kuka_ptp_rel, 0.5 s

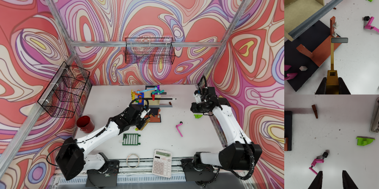R joints -3 77 72 -60 -4 -3, 308 -311 202, 42 6 -91, 2 -100 -6, 29. L joints -43 74 51 -21 4 4, 256 39 164, 45 -54 -71, -75 -66 2, 16. Camera -123 65 890, 64 -2 -77, -2 -100 1

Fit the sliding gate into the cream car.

R: PTP_REL {A1 0.01, A2 0.09, A3 0.06, A4 0.00, A5 0.33, A6 0.25}
L: PTP_REL {A1 0.78, A2 3.75, A3 1.54, A4 0.24, A5 0.69, A6 -2.57}
L: GRIP(0.0)
